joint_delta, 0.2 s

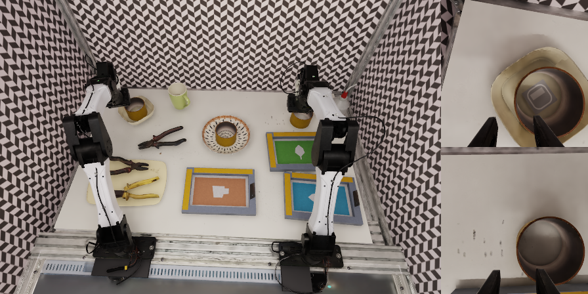R joints 0 128 112 -45 -1 0, 550 -301 106, 47 0 -88, 0 -100 0, 32. L joints 11 130 115 -41 -2 -1, 560 427 104, 51 14 -85, 24 -97 -2, 32. Camera -191 -28 926, 55 3 -84, 4 -100 -1

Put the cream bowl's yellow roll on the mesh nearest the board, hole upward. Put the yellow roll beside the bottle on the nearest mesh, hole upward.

R500500500500500500501 L505498496521516508501
